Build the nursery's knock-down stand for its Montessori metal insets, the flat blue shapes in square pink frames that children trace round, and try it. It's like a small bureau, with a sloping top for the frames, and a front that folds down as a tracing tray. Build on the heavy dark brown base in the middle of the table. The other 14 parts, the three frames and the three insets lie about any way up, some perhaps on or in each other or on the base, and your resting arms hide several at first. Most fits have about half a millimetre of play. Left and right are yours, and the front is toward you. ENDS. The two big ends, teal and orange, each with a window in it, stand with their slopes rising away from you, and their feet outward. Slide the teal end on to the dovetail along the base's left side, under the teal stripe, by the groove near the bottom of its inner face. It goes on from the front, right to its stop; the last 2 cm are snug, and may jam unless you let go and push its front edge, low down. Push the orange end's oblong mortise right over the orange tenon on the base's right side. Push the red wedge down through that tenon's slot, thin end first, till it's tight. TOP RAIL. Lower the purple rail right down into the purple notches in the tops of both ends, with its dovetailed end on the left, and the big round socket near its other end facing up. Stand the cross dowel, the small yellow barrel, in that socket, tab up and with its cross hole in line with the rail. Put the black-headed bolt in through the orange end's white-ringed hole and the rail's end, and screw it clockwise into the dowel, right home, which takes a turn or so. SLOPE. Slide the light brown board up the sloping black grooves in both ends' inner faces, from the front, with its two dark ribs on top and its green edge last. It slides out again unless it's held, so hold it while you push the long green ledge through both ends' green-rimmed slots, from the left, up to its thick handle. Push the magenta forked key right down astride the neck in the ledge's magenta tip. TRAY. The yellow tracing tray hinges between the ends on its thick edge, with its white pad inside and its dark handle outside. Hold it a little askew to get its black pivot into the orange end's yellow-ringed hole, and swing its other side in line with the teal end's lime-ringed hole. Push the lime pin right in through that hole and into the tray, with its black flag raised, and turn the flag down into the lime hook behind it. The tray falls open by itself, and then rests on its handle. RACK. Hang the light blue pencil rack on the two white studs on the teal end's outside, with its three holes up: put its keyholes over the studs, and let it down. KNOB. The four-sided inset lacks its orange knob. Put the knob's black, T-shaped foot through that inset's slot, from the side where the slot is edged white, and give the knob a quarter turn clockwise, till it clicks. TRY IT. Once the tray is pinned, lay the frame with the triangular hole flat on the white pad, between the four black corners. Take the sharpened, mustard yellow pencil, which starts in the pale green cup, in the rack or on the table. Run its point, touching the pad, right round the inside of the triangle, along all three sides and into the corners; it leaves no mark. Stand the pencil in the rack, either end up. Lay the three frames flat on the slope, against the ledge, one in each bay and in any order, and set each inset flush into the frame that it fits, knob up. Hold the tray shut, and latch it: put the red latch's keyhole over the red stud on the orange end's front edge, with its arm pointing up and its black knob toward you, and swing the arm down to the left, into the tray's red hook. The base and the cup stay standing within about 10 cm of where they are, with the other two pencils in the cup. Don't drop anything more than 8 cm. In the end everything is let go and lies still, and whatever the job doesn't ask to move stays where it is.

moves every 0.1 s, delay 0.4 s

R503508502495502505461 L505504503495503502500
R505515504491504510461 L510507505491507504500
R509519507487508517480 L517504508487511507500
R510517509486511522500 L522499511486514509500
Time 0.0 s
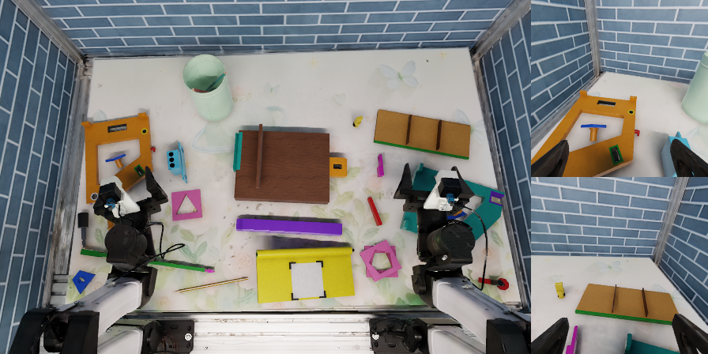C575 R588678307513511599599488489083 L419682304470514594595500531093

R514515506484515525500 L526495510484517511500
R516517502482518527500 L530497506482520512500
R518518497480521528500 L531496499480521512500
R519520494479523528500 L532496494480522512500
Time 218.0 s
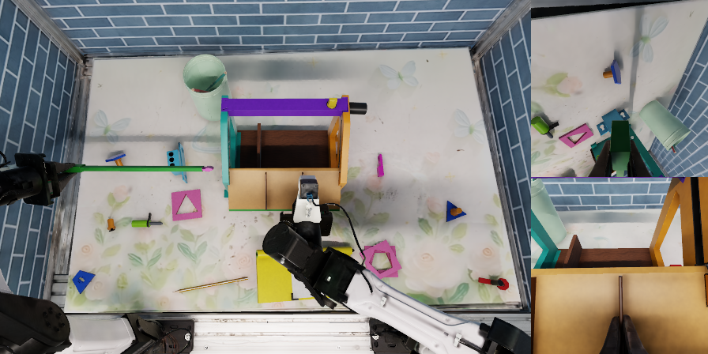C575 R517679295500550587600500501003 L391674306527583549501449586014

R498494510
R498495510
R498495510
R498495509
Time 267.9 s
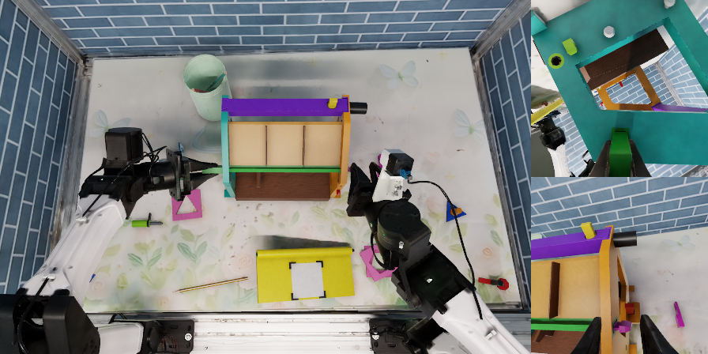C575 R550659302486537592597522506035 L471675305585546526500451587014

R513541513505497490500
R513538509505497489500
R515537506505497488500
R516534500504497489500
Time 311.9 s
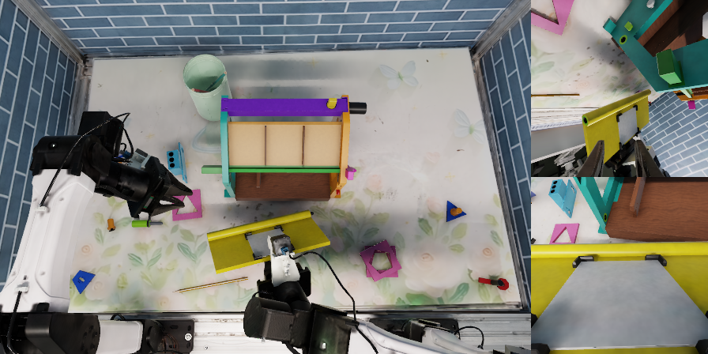C575 R499687259476571566597513521014 L451669287562578495554462575028

R511502514509507493490 L435550490477472519500
R509499512507506494490 L438549490478474518500
R509498512507506494490 L442546489478475517500
R510498510506505494490 L452540488481480514500
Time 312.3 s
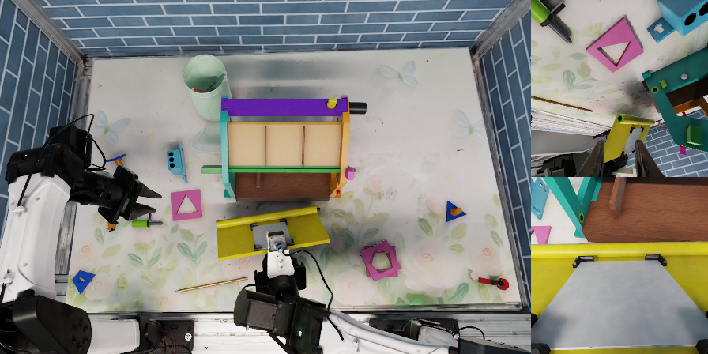C575 R501693263484569571599506516014 L434679286552586497537481591028

R510496510506505494490 L461534487484483512500
R509493509506504495490 L473527488488489510500
R510493509506504495490 L483523488491492508500
R510493508506504494490 L492521488492496506500
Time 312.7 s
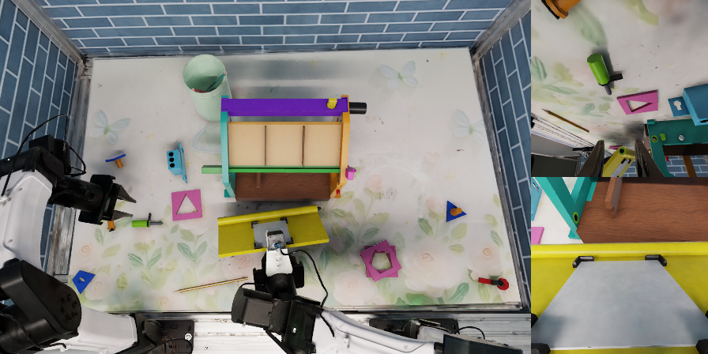C575 R500695264486568572599505515014 L416692286542590493512502599028

R511494508506504494490 L497519487493498504500
R510495507505504494490 L499517488494499503500
R510497505504503495490 L500514487494500503500
R507499503502502496490 L500511488494500503500
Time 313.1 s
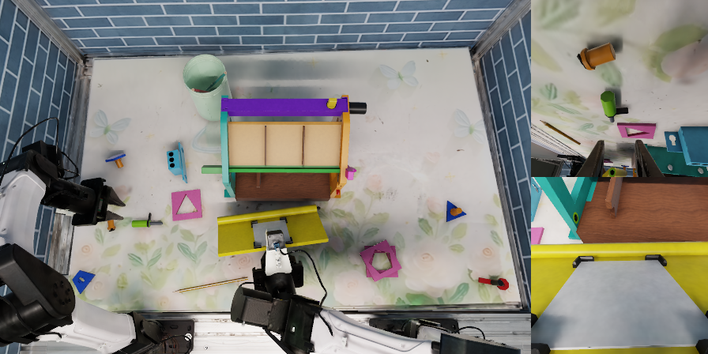C575 R500694264486568572599505514014 L411698285539592492502508600028

R505500501 L499509489494500503500
R502500500 L499508489494500503500
L499508489494500503500
L500508488494500503500
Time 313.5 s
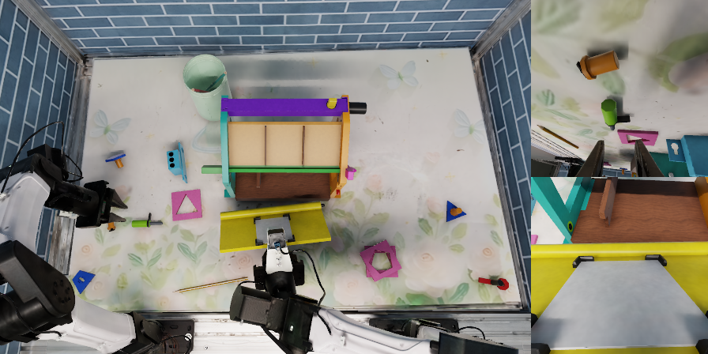C575 R502693266491565576599501511014 L411700284539592491501509600028

L500507488494500503500
L500506490494500502500
L499503494496500502500
L499501496
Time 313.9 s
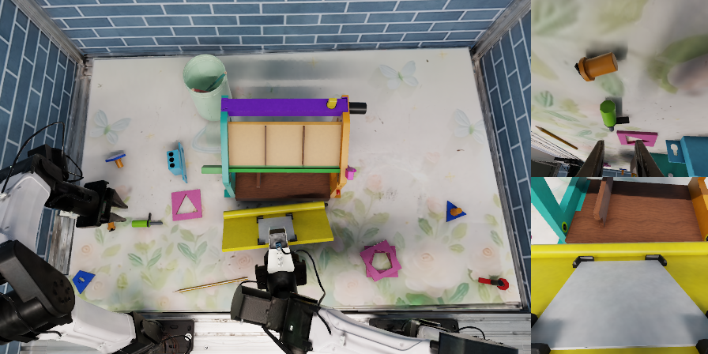C575 R503693266492565576599499511014 L411701284538592491501509600028

L500500497
L501499498
L502499498
L502499499
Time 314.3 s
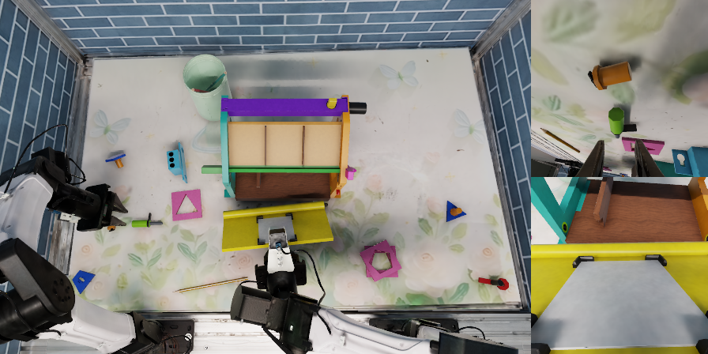C575 R503693266492565576599499511014 L410703282536593487500513599028

L502499499
L502499499
L502499499
hold
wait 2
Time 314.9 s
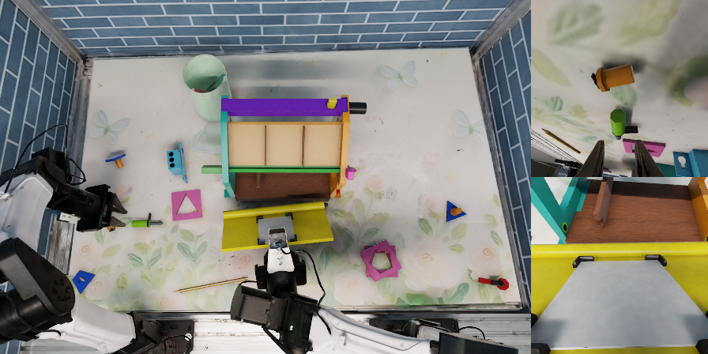C575 R503693266492565576599499511014 L410703282536592487500514599028

L505505500500500499500
L509510499499500498500
L507509500
L503506504
L499504507
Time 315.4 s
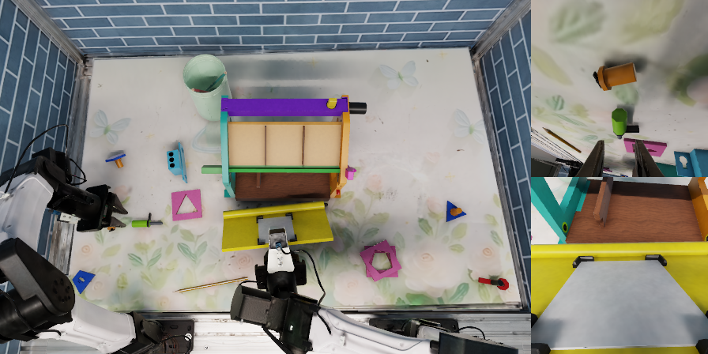C575 R503693266492565576599499511014 L411703281536592485501516599028

L499503507503499500500
L499503507
L499503506
L500502505
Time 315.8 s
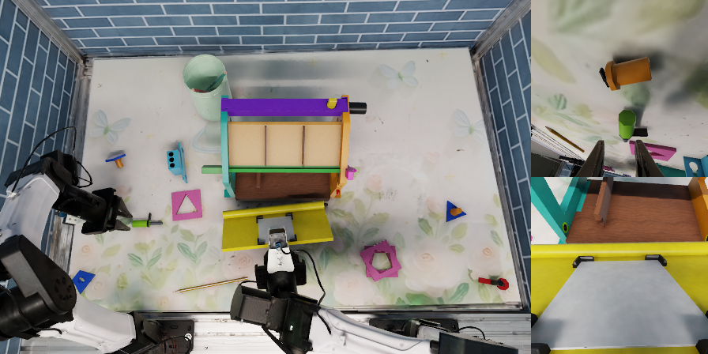C575 R503693266492565576599499511014 L412704279537591483501518598028

L500501504
L500501502
hold
hold
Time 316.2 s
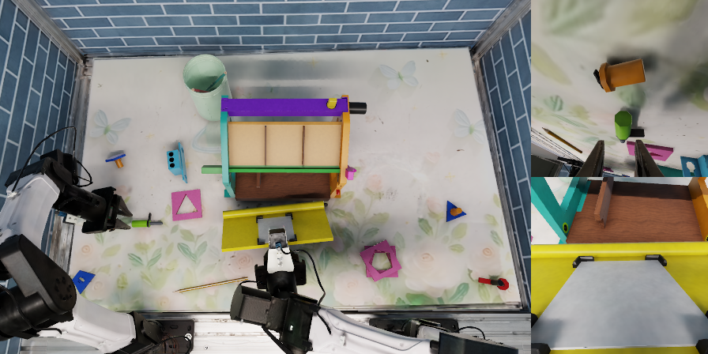C575 R503693266492565576599499511014 L412705281537592485501516599028

hold
hold
L500503499
L501506499
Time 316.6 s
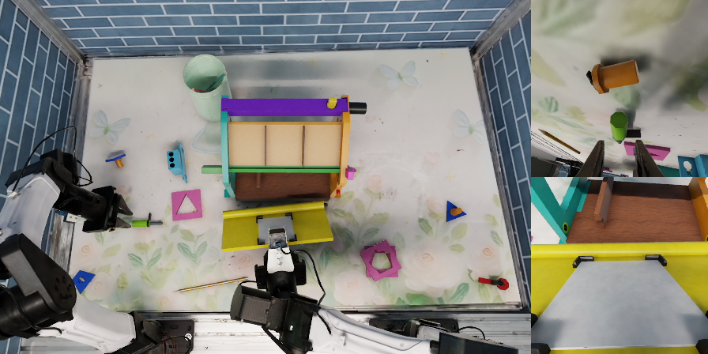C575 R503693266492565576599500511014 L412705281537592486501515599028

L502508499
L502509499
L502509500
L502510500
L502510500
L503510500
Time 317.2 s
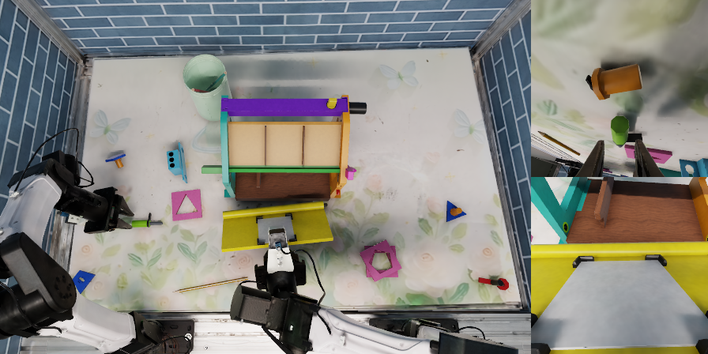C575 R503693266492565576599500511014 L413707281537592485500516599028

L503508500
L502506500
L501504501
L501503501
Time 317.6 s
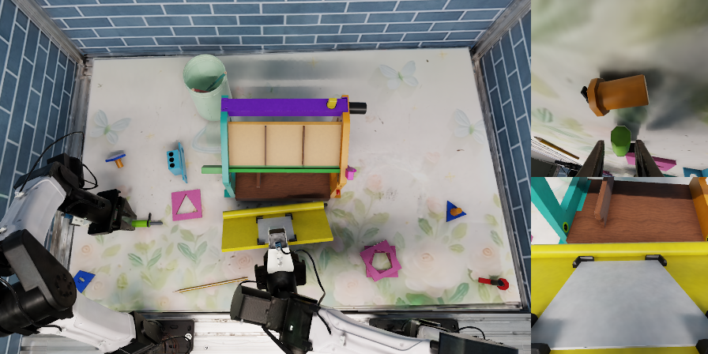C575 R503693266492565576599500511014 L414710280537591485500516599028

L501502501
L501502500
hold
hold
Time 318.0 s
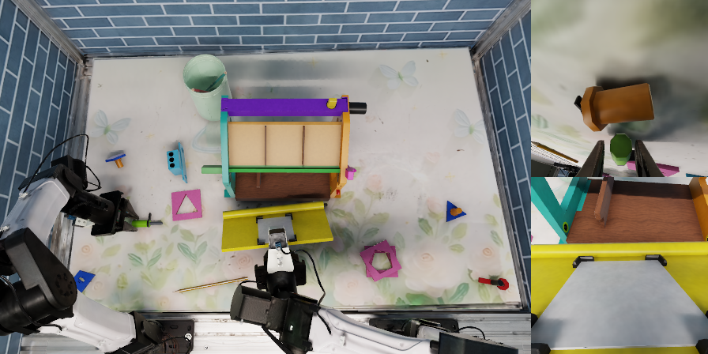C575 R503693266492565576599500511014 L414712280537592485500516599028

L501501499500500500472
L501500500500500500472
L500500500500500500484
L500500500500501501484
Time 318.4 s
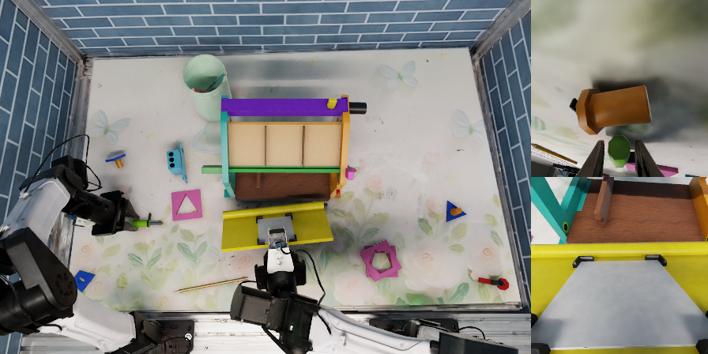C575 R503693266492565576599500511014 L414712280537592486500515599028

L500500500500500501484
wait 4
R497500506499501503490 L499484504502500501490
R495499512497502507490 L499468508504500501490
R494503516499500503490 L506465519517501502490
R493507518503497497490 L512465529529501504490
R496512515503496496490 L517466539539501506490
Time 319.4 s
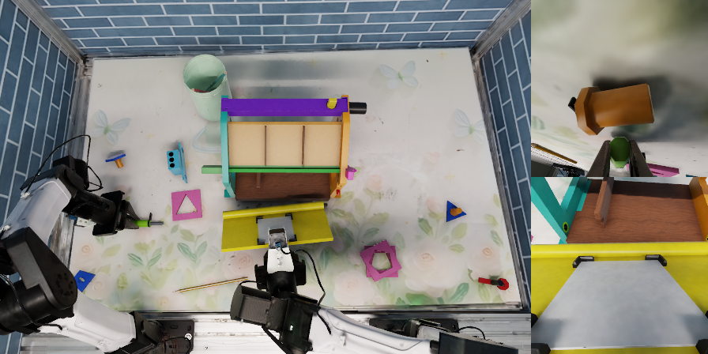C575 R503693266492565576599500511014 L415712280537592485500516599017

R500514514502497498490 L517467549543501506490
R505510514 L512460561546500507490
R508511511501499499490 L508452568547499507490
R507511507500498497490 L510443568548499506490
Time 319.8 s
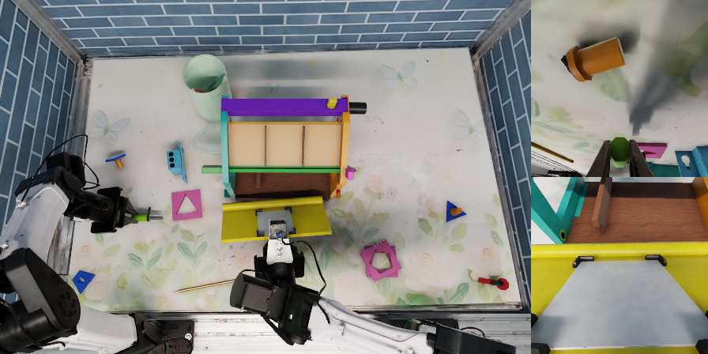C575 R501696272491565576599501510014 L419703285532594507502492600017

R506510505499498497490 L513437567550500504490
R506509503499498497490 L520449555546502500490
R507509503499499497490 L525461546542504498490
R507509501499499497490 L528484530534507495490
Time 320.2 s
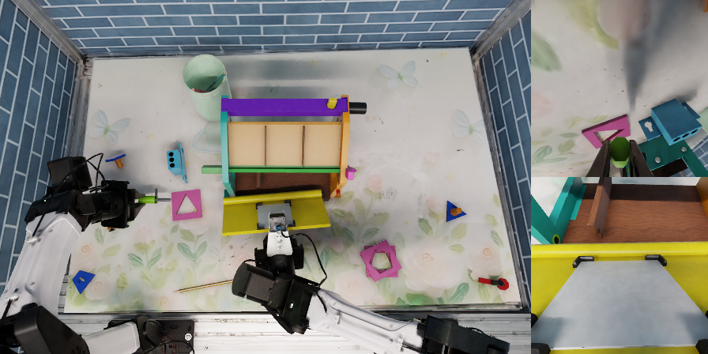C575 R502697275491564577600502510014 L423695297526588539504459591017

R506508500499499497490 L529498520529509494490
R506508499 L527504509525509494490
R505507499 L527507503522509494490
R505507499 L524503502519508495490
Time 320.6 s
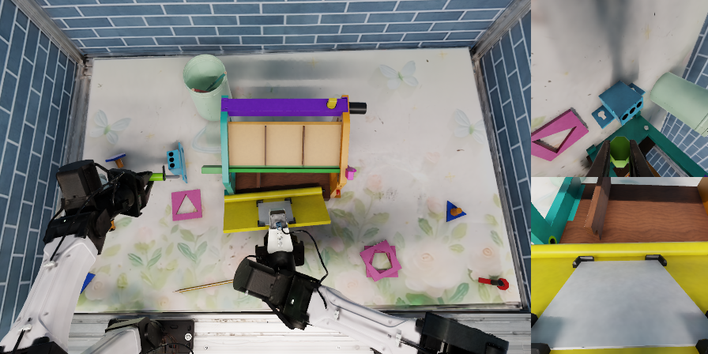C575 R503698277492564576600501510014 L433693305530571564505432573017

R505507499 L520498502517507496490
R505506499 L515489508516505498490
R503504499 L513486511515504499490
L511484514513503499490
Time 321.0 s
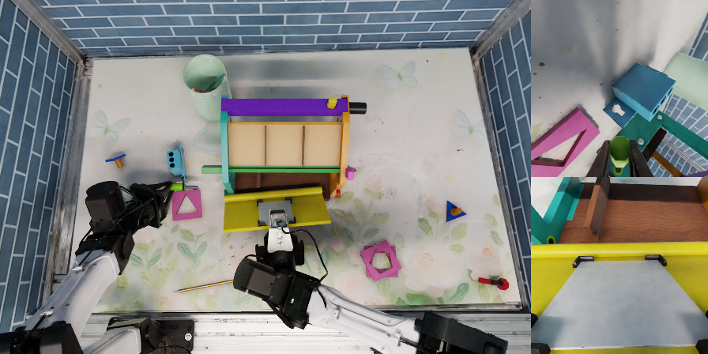C575 R503698277492564576600501510014 L440703299538565566505427568017

L509485514511501500490
L507486513509501500490
L505487512509501501490
L501487512508500501490
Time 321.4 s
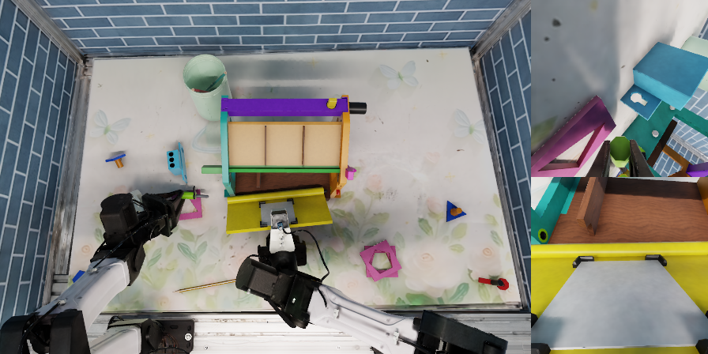C575 R504700276493565576599499511014 L446706297542560568506424564017

L500487512508500501490
L499487512508500501490
L499487512508500501490
L498487512508500501490
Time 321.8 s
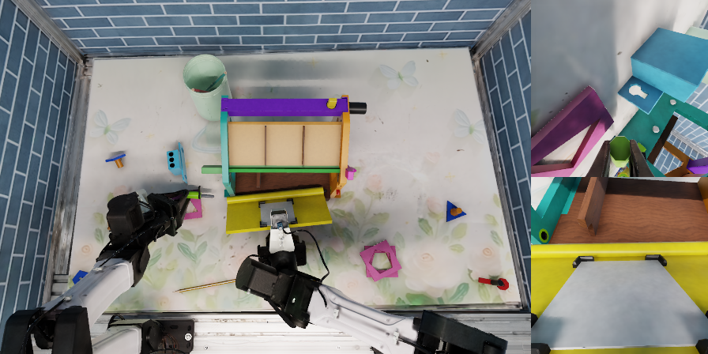C575 R504700276492565576599499511014 L448706298543560568506423564017

L498487511508500501490
L499488510507500501490
L499491508506500501490
L499493505504500501490
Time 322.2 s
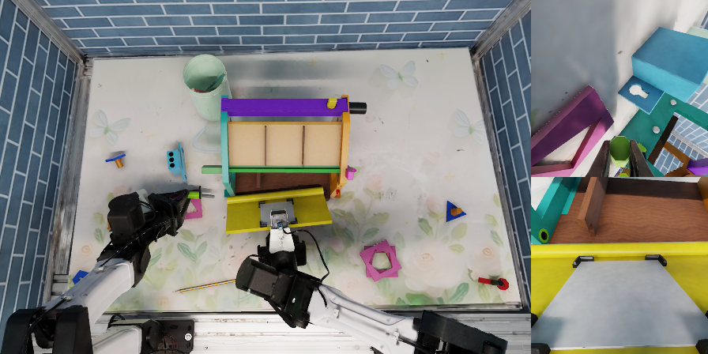C575 R504700276492565576599499511014 L448705298543559568506423563018

L499495504
L499498502
hold
hold
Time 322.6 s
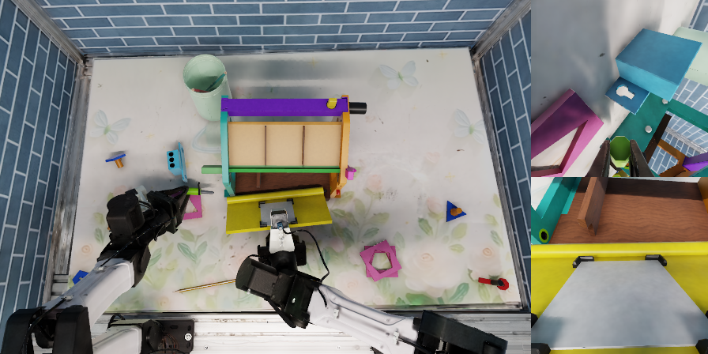C575 R504700276492565576599499511014 L448703300543555571506419559018

hold
hold
hold
hold
hold
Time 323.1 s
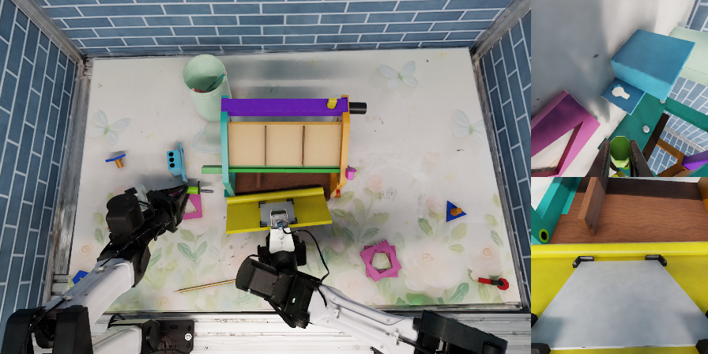C575 R504700276492565576599499511014 L448703300543555572507419558018

hold
hold
hold
hold
R503500501500499501490
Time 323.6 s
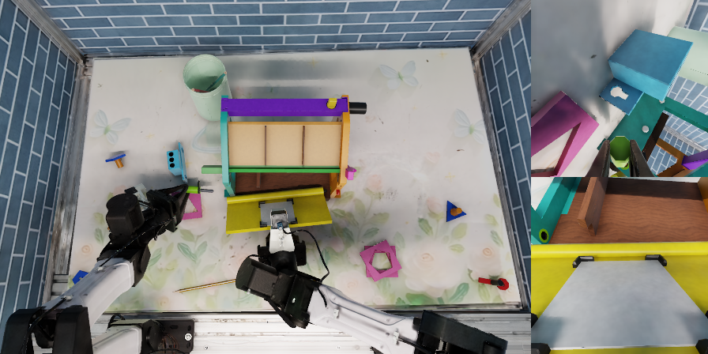C575 R504700276492565576599499511014 L448703301543555572507419558018

R506501502
R505500502
R502497502
R502496502
R502496501
R502496501
